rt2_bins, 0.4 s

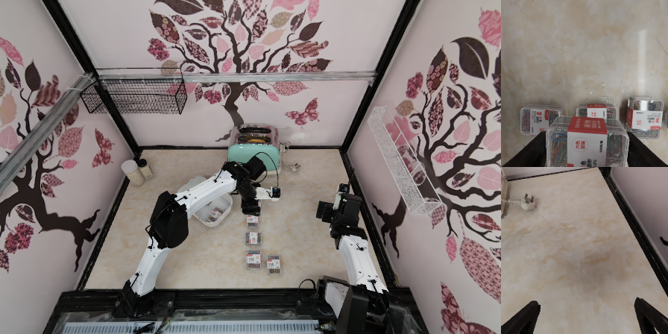R 299 -382 130, 73 -19 -66, -25 -97 0, 93. L 325 -82 109, 1 -32 -95, -100 5 -3, 69. Camera -129 -60 899, 64 0 -77, -1 -100 -1

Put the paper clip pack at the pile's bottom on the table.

0 128 128 128 128 128 128 0 117 105 61 148 142 123 103
